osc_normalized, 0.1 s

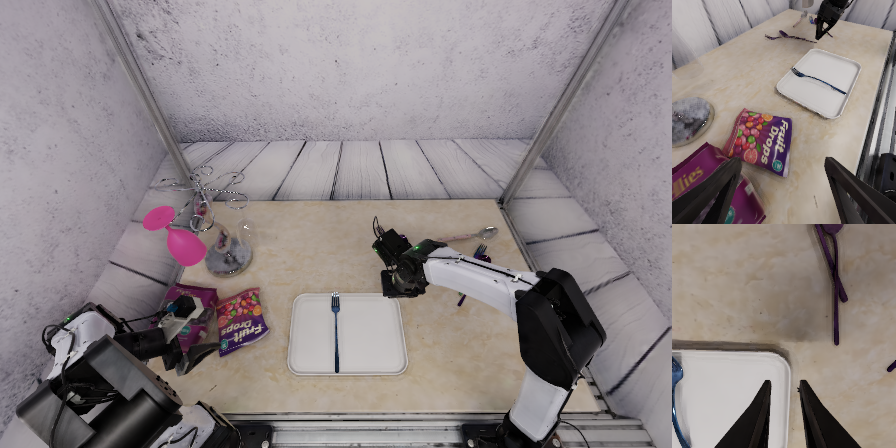R 337 -103 76, 28 -3 -96, 3 -100 4, 29. L 198 355 151, 46 -68 -57, -82 -57 1, 83. Camera -60 63 800, 66 0 -75, 0 -100 -1

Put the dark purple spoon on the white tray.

[0.039, -0.077, 0.001, -0.001, 0.000, 0.012, 0.38, 0.000, 0.000, 0.000, 0.000, 0.000, 0.000, -0.79]
